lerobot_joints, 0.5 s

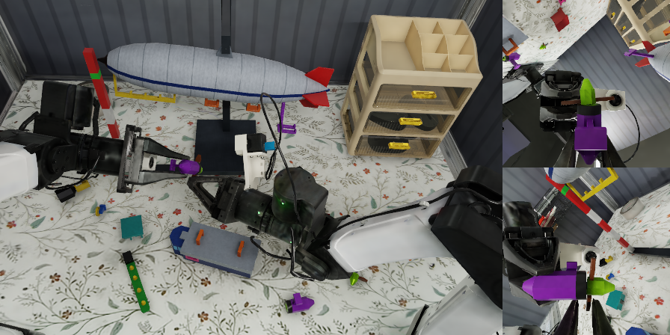R joints 50 92 31 57 -9 49, 259 52 181, 50 86 -6, 53 -37 -76, 10. L joints -14 79 50 -14 71 -100, 263 77 222, 0 -98 -22, 78 -14 61, 21. Camera -122 2 696, 63 -6 -78, -4 -100 5
{"right_j1.pos": 49.9, "right_j2.pos": 92.0, "right_j3.pos": 31.3, "right_j4.pos": 57.4, "right_j5.pos": -9.0, "right_j6.pos": 48.6, "right_grip.pos": 12, "left_j1.pos": -14.0, "left_j2.pos": 79.3, "left_j3.pos": 50.5, "left_j4.pos": -14.4, "left_j5.pos": 70.9, "left_j6.pos": -99.6, "left_grip.pos": 24}

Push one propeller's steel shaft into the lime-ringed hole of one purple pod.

{"right_j1.pos": 48.4, "right_j2.pos": 80.9, "right_j3.pos": 22.7, "right_j4.pos": 54.4, "right_j5.pos": -10.4, "right_j6.pos": 46.8, "right_grip.pos": 48, "left_j1.pos": -11.3, "left_j2.pos": 79.0, "left_j3.pos": 48.2, "left_j4.pos": -23.2, "left_j5.pos": 74.0, "left_j6.pos": -85.2, "left_grip.pos": 12}
